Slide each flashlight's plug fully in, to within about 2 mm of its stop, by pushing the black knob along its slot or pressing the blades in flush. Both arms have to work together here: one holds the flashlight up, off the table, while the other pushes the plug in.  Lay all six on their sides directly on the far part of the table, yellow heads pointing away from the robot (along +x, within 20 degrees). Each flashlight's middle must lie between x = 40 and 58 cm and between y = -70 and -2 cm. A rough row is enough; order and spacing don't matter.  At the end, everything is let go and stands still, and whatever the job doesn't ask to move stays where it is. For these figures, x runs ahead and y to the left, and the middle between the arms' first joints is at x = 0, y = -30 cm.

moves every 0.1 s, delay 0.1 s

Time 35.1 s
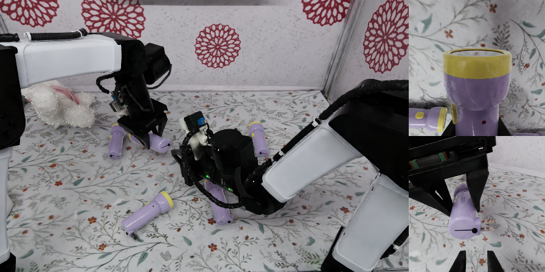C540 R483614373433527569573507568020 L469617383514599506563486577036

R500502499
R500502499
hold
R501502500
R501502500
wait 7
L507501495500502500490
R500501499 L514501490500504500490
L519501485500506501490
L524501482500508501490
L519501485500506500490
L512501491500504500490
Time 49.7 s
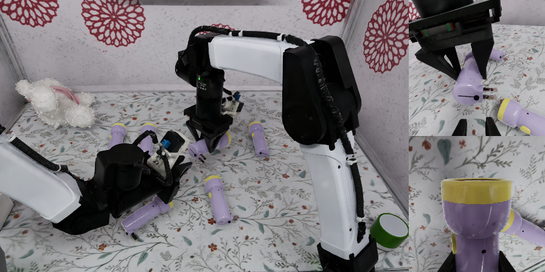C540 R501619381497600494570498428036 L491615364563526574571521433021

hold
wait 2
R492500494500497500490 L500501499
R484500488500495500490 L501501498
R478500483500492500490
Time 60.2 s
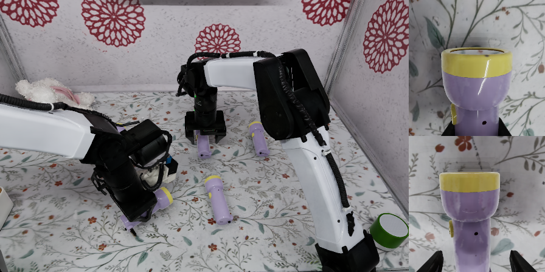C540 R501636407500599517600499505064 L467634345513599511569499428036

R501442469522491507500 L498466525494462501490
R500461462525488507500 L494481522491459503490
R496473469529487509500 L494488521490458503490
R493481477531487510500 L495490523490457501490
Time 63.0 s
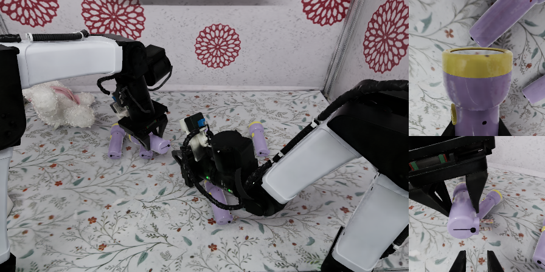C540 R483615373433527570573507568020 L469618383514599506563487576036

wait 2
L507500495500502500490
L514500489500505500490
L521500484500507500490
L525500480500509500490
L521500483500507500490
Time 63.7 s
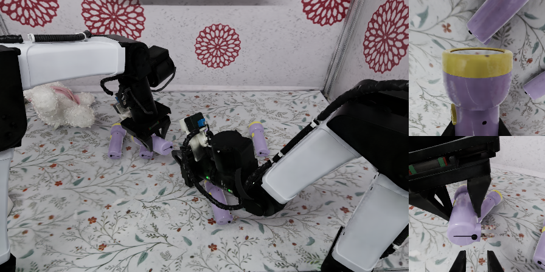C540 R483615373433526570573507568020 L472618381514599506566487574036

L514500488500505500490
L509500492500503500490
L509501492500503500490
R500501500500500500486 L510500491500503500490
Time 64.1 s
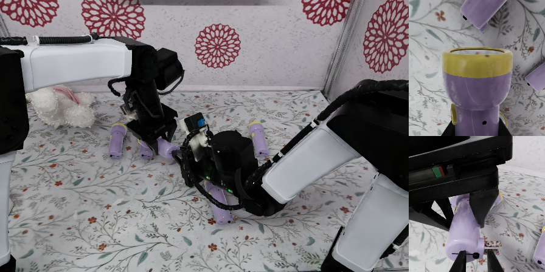C540 R483615373433527569573507568020 L475618379513599506568487572036

R500501500500500500486 L510500491500503499490
R495500496500500500495 L508501495499502499490
R490499491500499500500 L506501500499501499490
R487498488500499500500 L504501504499499499490
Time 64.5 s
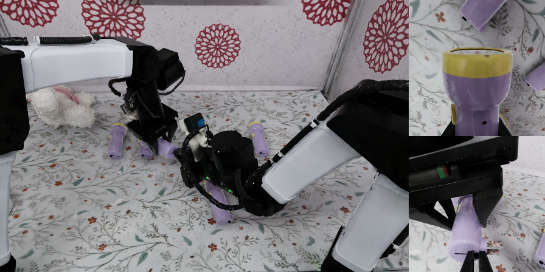C540 R483615372433527569573506568005 L475618379512599506568487572036

R482497485499497501500 L502500509500498498490
R478495483499496501500 L505500511501498498490
R475493481499494502500 L509499514503499497490
R472492478500493503500 L514499516504499496490
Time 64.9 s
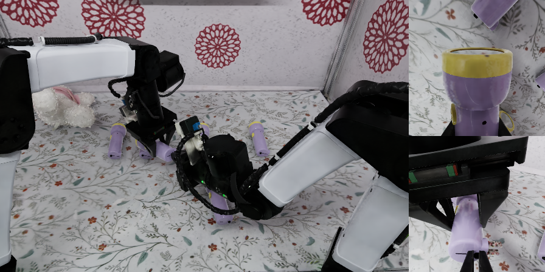C540 R481616371435528571575506566005 L473619377509600500569494572036

R469491475500491503500 L518498519506499494490
R472491478500490504500 L518498520507499493490
R481493484500492503500 L516496518508499493490
R481492485500491504500 L517495519509499493490
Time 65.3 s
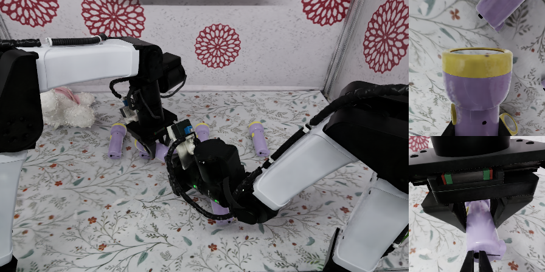C540 R478615368436528571575505566005 L473619377507600497569497572036

R481492485500491504500 L517495519509499493490
R481492485500491504500 L517495519509499493490
R481492485500491504500 L517495519508499493490
R482492486500491504500 L517495519509499492490
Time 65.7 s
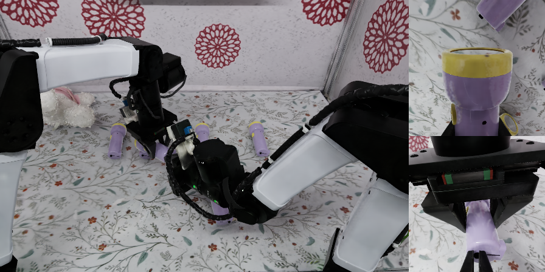C540 R478615368436528571575505566005 L473619377507600497569497572036

R483492486500491504500 L518495520509499492490
R483492486500491504500 L518495520509499492490
R483492486500491504500 L518495520509499492490
R496493484500495502540 L509497510505499496490
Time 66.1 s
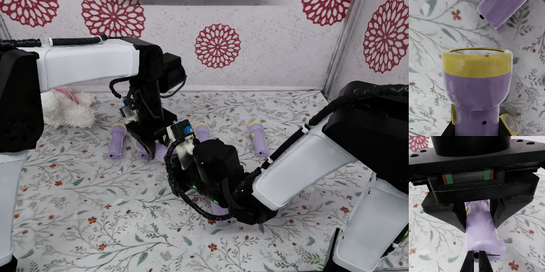C540 R478615368436528571575505566005 L473619377506600497569498572036

R509494483500500500540 L500499500500500500490
R528495472497503498540 L499500498
R549498468494507495521 L496501497
R556509475484514489512 L498503508500506504490
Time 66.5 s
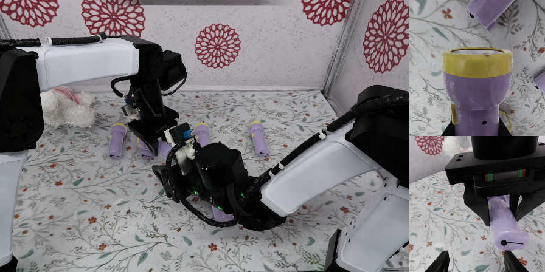C540 R479612360431527568571506570058 L474619378509600499568494573036

R554520485475519482500 L500504521501512506490
R551535492467522475500 L502506537504522509490
R551542493463523471500 L499508543506531512490
R554544491461523470500 L495512542508536514490
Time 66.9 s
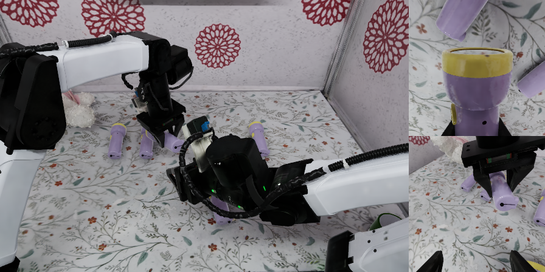C540 R488609354441545567579513560064 L478619388509600503576492565036

R557543490461523470500 L493514538509539515490
R557543488459522471500 L492525533509541515490
R556541484459520472500 L493534532511541514490
R553540482460518475500 L493542524509534511490
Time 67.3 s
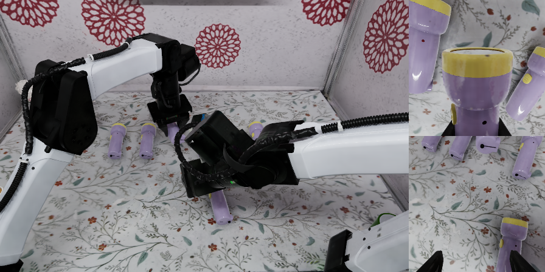C540 R497617354467578554591511540064 L480625402502599512594494534036

R549538481462516477500 L494546519508527509490
R540536483469512482500 L496541513506517506490
R530532486477509486500 L498533510505511504490
R522520488486506491500 L499524508505506502490
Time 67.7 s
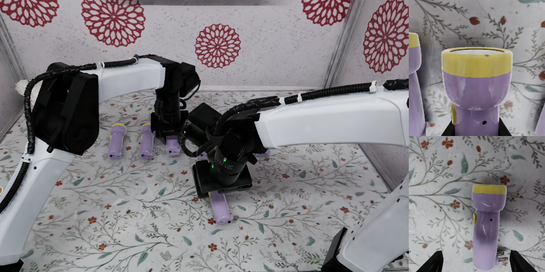C540 R507628353490596527597503525064 L478637405499599516599499511036

R516509492492504494500 L497521506503504503490
R514502495496503496500 L495516503502503503490
R514500497497503496500 L495512501501503503490
R514500498498503495500 L493511499500502504490
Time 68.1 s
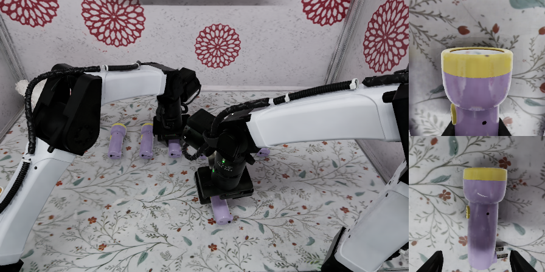C540 R508631351493598520597502523064 L479641407501598519600497509036

R515500498498503495500 L493511498500502504490
R512500498499502495500 L493511498500502504490
R509500499500502496500 L493511498500502504490
R506499500 L493511498500502504490
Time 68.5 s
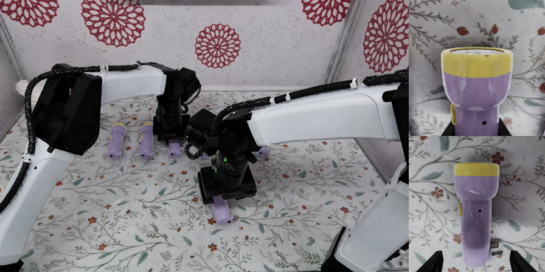C540 R510632350496598518598501521064 L480641407501598519600497508036

R504499502 L493511498499502504490
R502498502 L493511498499502504490
R500499502 L493511498499501504490
L493511498499501504490
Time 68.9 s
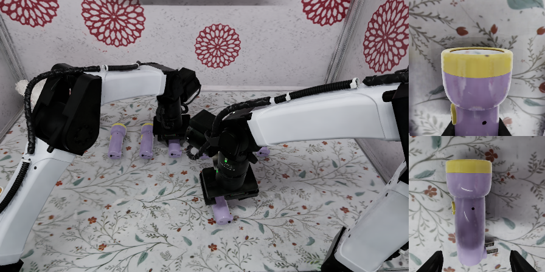C540 R512632350498598518598498520064 L480641407501598520600497508036

L493511498499501504490
L493511498499501504490
L493511498499501504490
R494504504 L496500499500500502529
R489509508 L500489501500500500529
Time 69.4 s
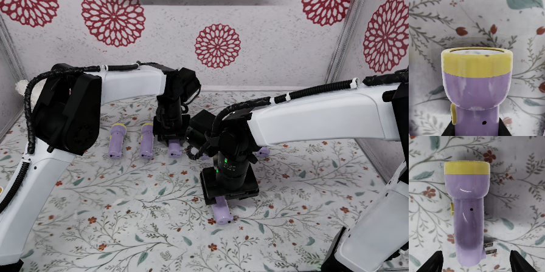C540 R512632350498598519598498520064 L480641407501598520600497507037

R490519510 L500490500500500500525
R492529510 L500490500
R496529507 L499494499
R500528504 L499495498
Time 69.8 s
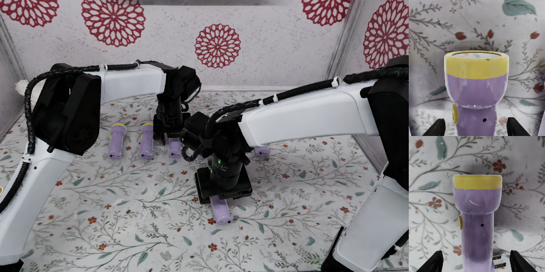C540 R509635353497598520598499520064 L480640408502598521600497507063

R502521501 L499494499
R502515500 L499495499
R503512498 L499495499
R504512497 L499497499
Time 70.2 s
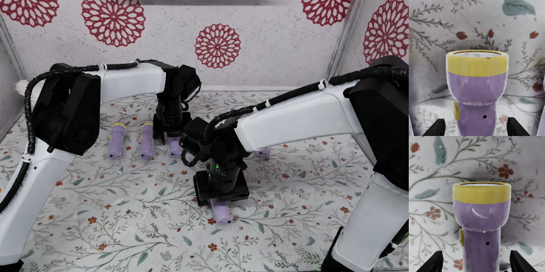C540 R508638354496598521598500519064 L480639408501598521600497507063

R505512496497499498500 L499498499
R506512496497499498500
R506510496497499498500 L501498500
R503506497 L501498501
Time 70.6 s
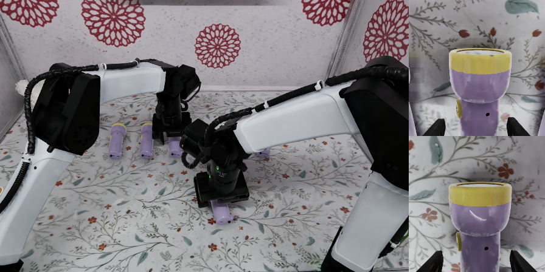C540 R509640354497598520598499519064 L479639408501598520600498508063

R500502498 L501498501
R499501498 L501498501
R499501498
R499501498
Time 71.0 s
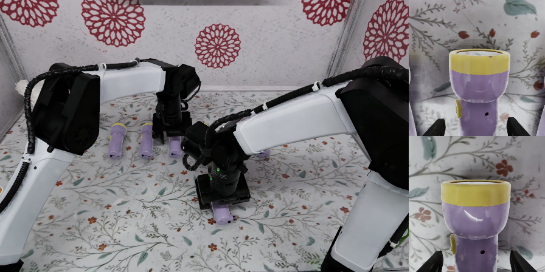C540 R509641354498598519598498520064 L479638408501598520600497507063

hold
hold
hold
hold
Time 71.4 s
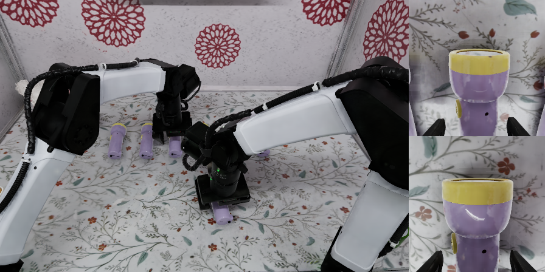C540 R509641354497598519598499520064 L479638408501598520600497507063

R500500500500500500460 L500484498
R500500500500500500460 L499468496
R500500500500500500460 L488446487505506503500
R500500500500500500465 L476431477509512507500
